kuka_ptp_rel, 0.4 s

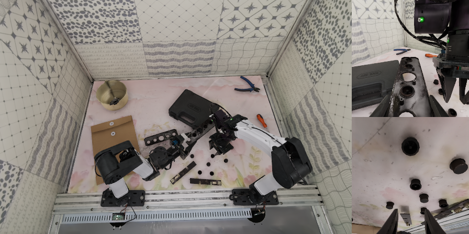R joints 31 88 57 -57 -16 85, 201 -132 70, -12 25 -96, -82 -57 -5, 35. L joints -57 98 17 81 -6 4, 234 -14 142, 64 -77 -1, -77 -64 -5, 49. Camera -139 38 977, 51 2 -86, -1 -100 -2

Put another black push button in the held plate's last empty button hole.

R: PTP_REL {A1 -0.08, A2 0.97, A3 -2.86, A4 1.05, A5 0.08, A6 0.06}
R: GRIP(36.3)
L: PTP_REL {A1 -0.33, A2 0.20, A3 0.00, A4 0.23, A5 -0.51, A6 0.27}
L: GRIP(24.9)
